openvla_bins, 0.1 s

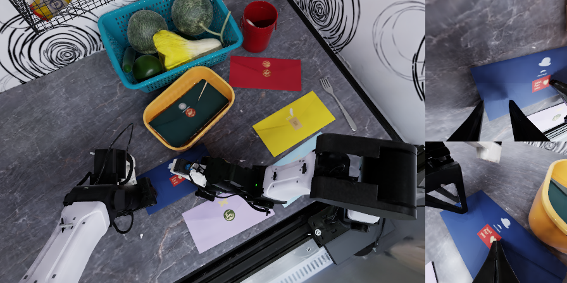R -72 93 732, -80 -2 61, 25 -92 29, 0. L -173 143 713, 19 15 97, 92 -37 -12, 42. Camera 743, 0 -30 -96

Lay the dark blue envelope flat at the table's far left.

128 128 128 128 128 128 0 129 128 126 144 124 123 116
